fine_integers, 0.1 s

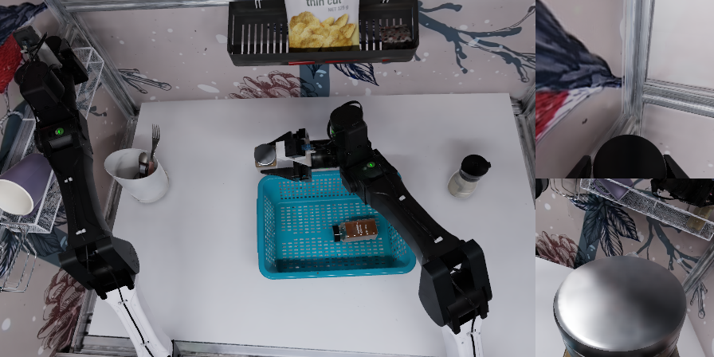R 422 105 286, -4 99 -12, 94 8 34, 43. L 613 558 419, 92 39 -3, 39 -92 3, 46. Camera -1 -2 1057, 44 12 -89, 6 -99 -10
42164,10483,28600,-10582,-15768,-13545,4310,61325,55796,41922,-20415,-4409,-19923,4609

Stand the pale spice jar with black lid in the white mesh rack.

42165,10484,28610,-10580,-15769,-13547,0,62546,55882,39904,-20586,-4460,-19713,156
